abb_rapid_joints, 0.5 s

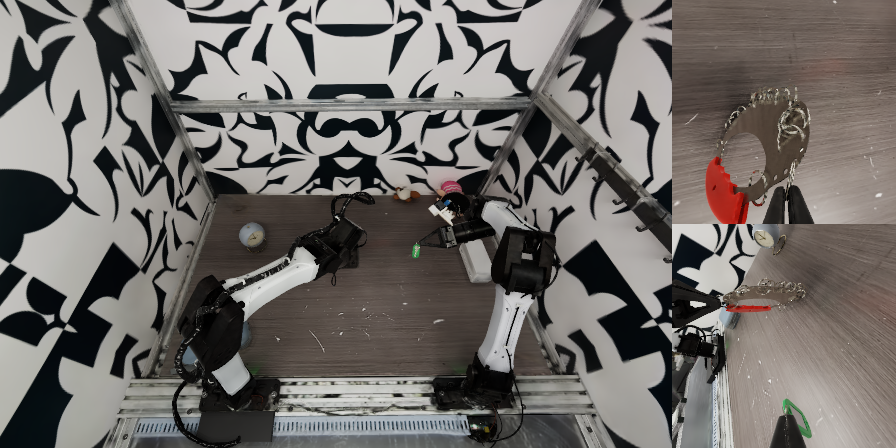R joints -10 129 103 -88 -64 -59, 396 -225 151, -1 92 -40, 56 -32 -76, 1. L joints -44 97 75 -32 -13 -37, 338 26 170, 55 -23 -80, -11 -97 20, 1. Camera -116 62 885, 62 -1 -78, -1 -100 1
T_ROB_R: MoveAbsJ [-10.0,129.1,103.2,-88.3,-63.8,-59.5], vmax, fine, tool0;
T_ROB_R: g_MoveTo 0.7;
T_ROB_L: MoveAbsJ [-44.2,96.6,75.5,-32.2,-12.7,-37.2], vmax, fine, tool0;
T_ROB_L: g_MoveTo 1.4;

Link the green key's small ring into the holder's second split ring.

T_ROB_R: g_MoveTo 0.0;
T_ROB_L: MoveAbsJ [-41.6,89.9,75.2,-36.2,-10.4,-10.6], vmax, fine, tool0;
T_ROB_L: g_MoveTo 0.0;
